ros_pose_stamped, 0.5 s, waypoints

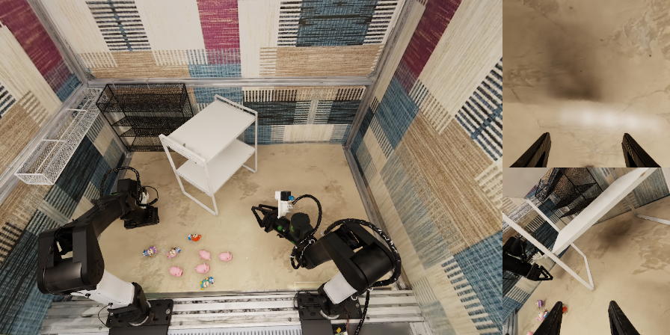R 297 -88 145, 68 73 -9, 52 -56 -64, 45. L 304 344 53, 22 -1 -98, 15 -99 5, 67. Camera -117 -60 898, 63 -1 -78, -3 -100 -1
right_pose: {position: {x: 0.2970, y: -0.0884, z: 0.1451}, orientation: {x: -0.736, y: -0.041, z: -0.490, w: 0.466}}
right_gripper: {position: 0.0445}
left_pose: {position: {x: 0.3037, y: 0.3441, z: 0.0530}, orientation: {x: 0.991, y: 0.075, z: 0.108, w: 0.015}}
left_gripper: {position: 0.0670}

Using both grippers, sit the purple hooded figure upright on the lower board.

right_pose: {position: {x: 0.2665, y: -0.0298, z: 0.1838}, orientation: {x: -0.687, y: -0.061, z: -0.415, w: 0.593}}
right_gripper: {position: 0.0438}
left_pose: {position: {x: 0.2521, y: 0.3401, z: 0.0600}, orientation: {x: 0.993, y: 0.082, z: -0.054, w: 0.058}}
left_gripper: {position: 0.0651}
